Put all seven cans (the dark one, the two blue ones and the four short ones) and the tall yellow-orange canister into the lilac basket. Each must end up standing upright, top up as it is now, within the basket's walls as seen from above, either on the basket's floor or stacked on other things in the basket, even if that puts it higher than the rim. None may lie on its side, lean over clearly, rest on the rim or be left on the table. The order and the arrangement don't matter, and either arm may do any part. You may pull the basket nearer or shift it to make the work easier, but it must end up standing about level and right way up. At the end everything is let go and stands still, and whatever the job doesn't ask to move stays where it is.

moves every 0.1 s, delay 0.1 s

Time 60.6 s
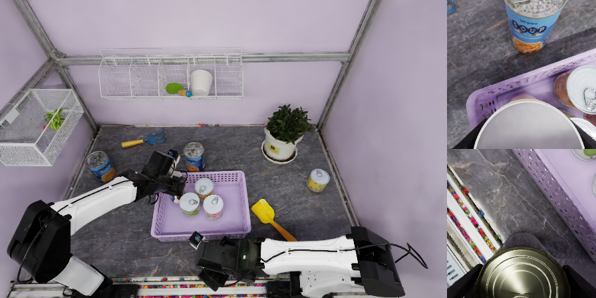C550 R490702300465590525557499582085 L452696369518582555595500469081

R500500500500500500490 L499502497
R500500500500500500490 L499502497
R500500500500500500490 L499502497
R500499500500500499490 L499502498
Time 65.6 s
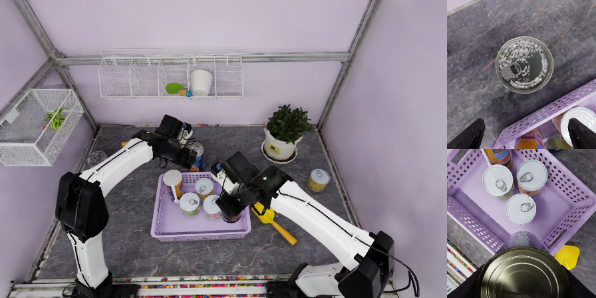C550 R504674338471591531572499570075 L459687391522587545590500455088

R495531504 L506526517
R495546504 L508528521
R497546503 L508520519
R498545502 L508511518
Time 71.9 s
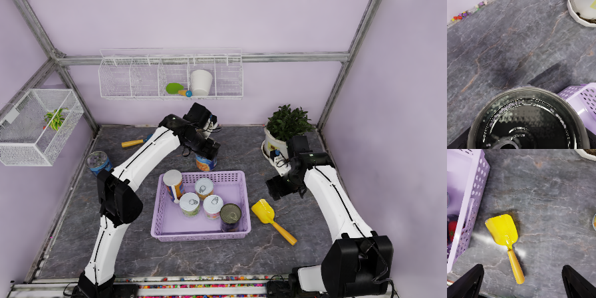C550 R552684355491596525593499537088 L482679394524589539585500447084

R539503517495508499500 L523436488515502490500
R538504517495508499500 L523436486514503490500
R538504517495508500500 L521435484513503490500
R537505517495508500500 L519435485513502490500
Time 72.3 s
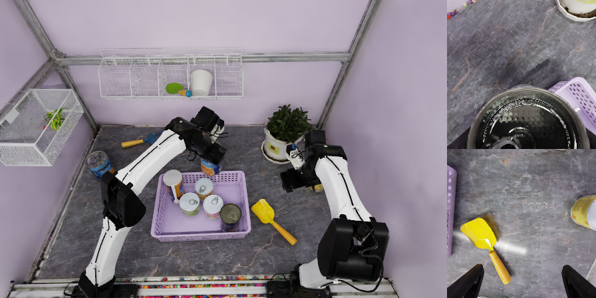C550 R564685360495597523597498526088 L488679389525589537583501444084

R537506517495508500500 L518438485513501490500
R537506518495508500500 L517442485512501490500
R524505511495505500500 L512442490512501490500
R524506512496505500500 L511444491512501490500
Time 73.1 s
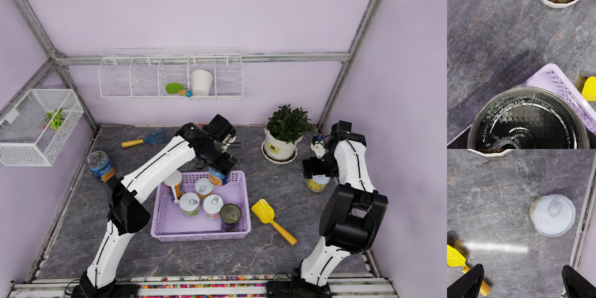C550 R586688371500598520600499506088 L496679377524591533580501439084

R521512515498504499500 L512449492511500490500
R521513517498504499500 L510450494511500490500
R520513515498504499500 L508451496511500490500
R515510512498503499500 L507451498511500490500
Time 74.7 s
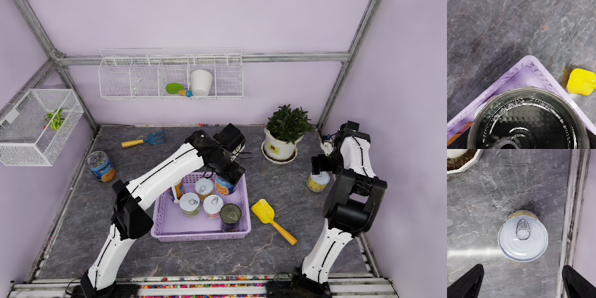C550 R597696379502598519600498499088 L502680369523592531578501437084

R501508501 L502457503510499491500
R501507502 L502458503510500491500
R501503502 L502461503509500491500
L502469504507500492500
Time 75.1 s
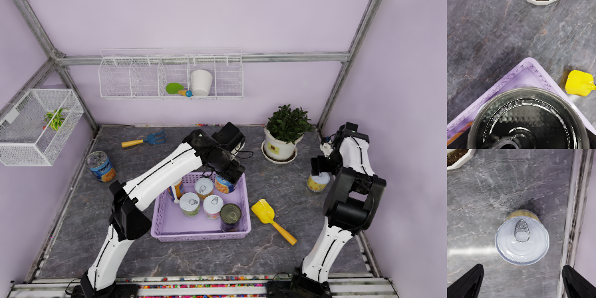C550 R597699379502599517600498498088 L502675369525591534578502438084

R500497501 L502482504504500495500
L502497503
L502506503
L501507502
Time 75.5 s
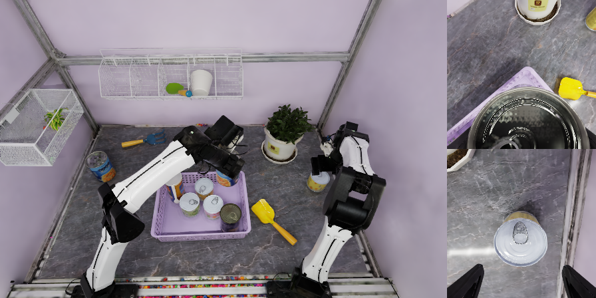C550 R598698380503599517600498498088 L502667369531587539578500438084

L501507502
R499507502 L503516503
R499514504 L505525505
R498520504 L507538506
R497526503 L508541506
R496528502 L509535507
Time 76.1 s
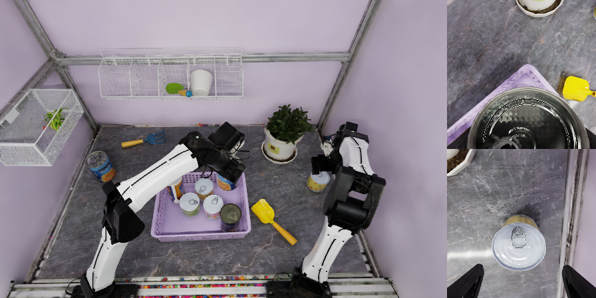C550 R598700381503598519600497497088 L503677370528589537578501438084

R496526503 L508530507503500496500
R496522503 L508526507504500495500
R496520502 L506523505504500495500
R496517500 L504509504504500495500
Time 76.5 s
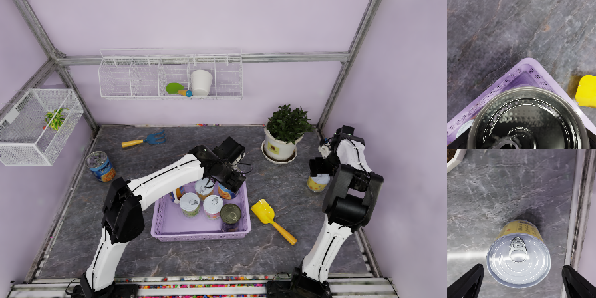C550 R598705383503598518600497497088 L504696370526590535578501437084

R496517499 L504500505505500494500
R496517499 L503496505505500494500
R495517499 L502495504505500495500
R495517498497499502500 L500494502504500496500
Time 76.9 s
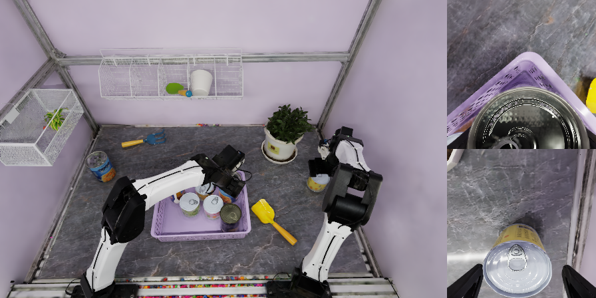C550 R599707384504598519600497497088 L504701370528589536578501437084

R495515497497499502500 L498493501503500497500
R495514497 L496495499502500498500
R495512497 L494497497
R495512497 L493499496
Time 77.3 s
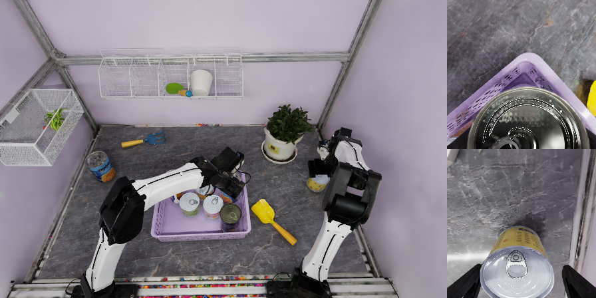C550 R599709384503598518600497497088 L505702370531587538578500437084

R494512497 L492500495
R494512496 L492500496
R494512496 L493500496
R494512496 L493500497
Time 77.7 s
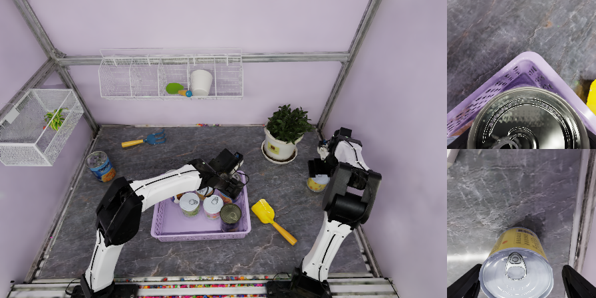C550 R599709384503598519600497497088 L504701370532586539578500437084

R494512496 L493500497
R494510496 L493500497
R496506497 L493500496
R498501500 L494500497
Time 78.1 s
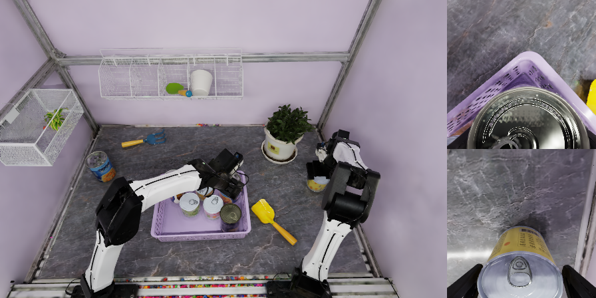C550 R598712383502599516600498498088 L504701370532586539578500437084

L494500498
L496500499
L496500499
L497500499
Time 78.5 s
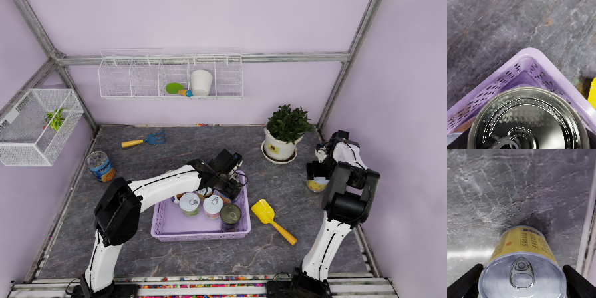C550 R597712383502599516600499498088 L503702369531587539578500437084

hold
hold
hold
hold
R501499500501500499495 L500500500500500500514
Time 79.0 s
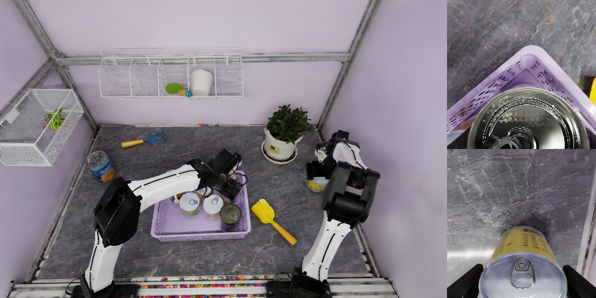C550 R597712383502599516600499498088 L503702369531587538578500437084

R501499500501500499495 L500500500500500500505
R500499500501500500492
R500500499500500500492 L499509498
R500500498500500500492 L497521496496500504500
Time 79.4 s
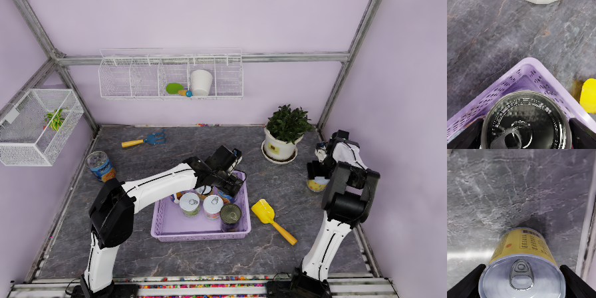C550 R597712383502599517600498498080 L504696370534584542578499437088

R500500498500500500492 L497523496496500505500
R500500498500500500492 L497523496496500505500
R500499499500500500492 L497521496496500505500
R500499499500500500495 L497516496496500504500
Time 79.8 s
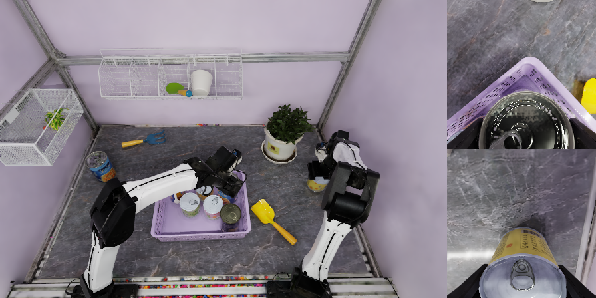C550 R597712383502599517600499498075 L503698370533585541578500438088

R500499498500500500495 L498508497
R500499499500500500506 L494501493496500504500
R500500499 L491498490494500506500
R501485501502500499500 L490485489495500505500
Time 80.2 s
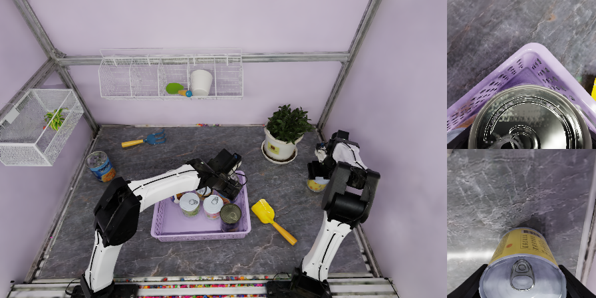C550 R597712383502598517600499498075 L502702369529588538578501437088

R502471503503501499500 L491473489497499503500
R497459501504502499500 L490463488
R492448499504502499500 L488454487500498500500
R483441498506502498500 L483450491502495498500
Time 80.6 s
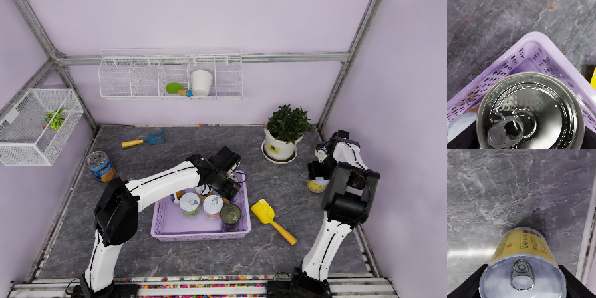C550 R596710382501599515600500497075 L499699366524591533578502437088

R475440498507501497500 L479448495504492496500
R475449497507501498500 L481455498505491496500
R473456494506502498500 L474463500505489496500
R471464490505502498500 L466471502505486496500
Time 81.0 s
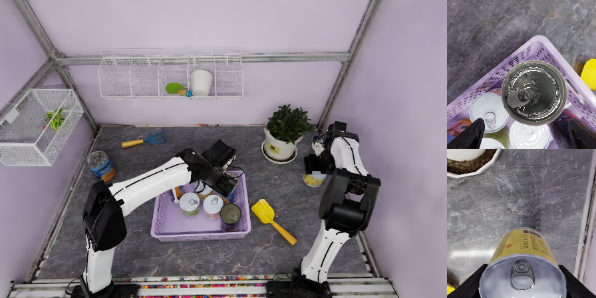C550 R588697381501598520600499498075 L495687365524590537581502441088

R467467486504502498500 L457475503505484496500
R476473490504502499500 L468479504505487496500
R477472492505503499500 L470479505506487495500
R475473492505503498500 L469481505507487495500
